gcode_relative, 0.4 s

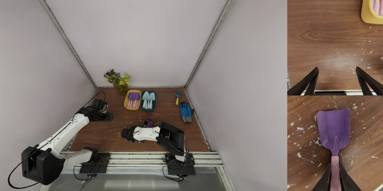R 172 -43 23, 38 -27 -88, -52 -85 4, 20. L 267 262 131, 32 0 -95, 0 -100 0, 90. Camera -49 -60 800, 64 2 -77, 1 -100 -2

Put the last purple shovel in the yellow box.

T1 G91 G1 X45.9 Y23.4 Z76.5 A4.4 B-3.3 C5.6 S0.0
T2 G91 G1 X0.0 Y0.0 Z0.0 A0.0 B0.0 C0.0 S91.4
